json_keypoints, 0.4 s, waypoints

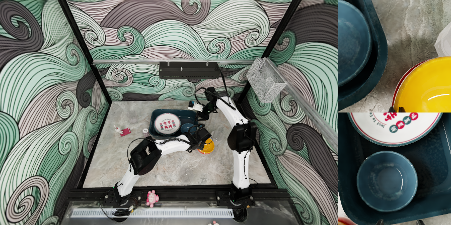R 439 -132 157, 6 46 -88, 96 -28 -8, 31. L 308 -131 77, 50 -30 -81, -43 -90 7, 6. Camera -125 53 884, 65 0 -76, 0 -100 0
{"right": {"points": [431.7, -187.6, 263.5, 414.9, -124.7, 159.5, 463.9, -139.1, 155.5]}, "left": {"points": [248.6, -95.4, 174.6, 302.7, -143.0, 77.7, 313.8, -119.4, 75.9]}}

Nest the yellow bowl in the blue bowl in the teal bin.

{"right": {"points": [389.1, -233.4, 298.7, 389.8, -169.4, 194.0, 433.5, -196.4, 190.5]}, "left": {"points": [248.6, -94.7, 196.3, 304.1, -139.2, 99.2, 312.6, -121.1, 97.8]}}
